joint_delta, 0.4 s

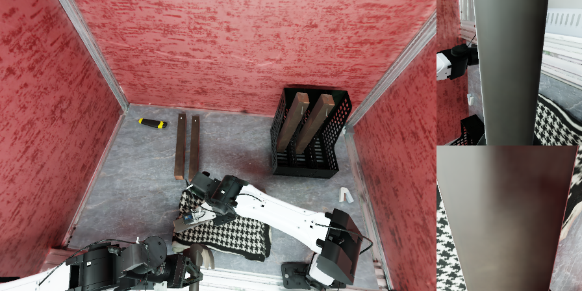R joints 59 104 86 -64 0 -51, 187 12 129, 8 12 -99, 93 34 12, 35. L joints -75 39 41 -45 20 99, 2 70 211, -16 -76 -63, -2 64 -77, 28. Camera 6 5 853, 52 0 -85, -1 -100 -1

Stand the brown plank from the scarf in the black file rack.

R424226359547529597465 L500500500500500500472
